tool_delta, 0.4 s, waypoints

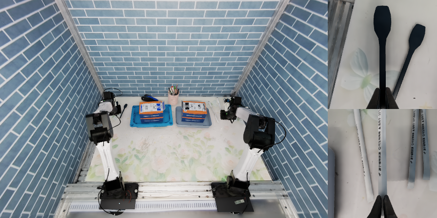R 460 817 617, 2 87 49, 100 0 -5, 5. L -372 827 662, -11 88 46, 98 1 22, 7. Camera 876, 0 76 65, 100 -1 0

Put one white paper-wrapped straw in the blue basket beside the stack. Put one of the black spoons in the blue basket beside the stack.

R500500500499499499495 L506500492499502499493
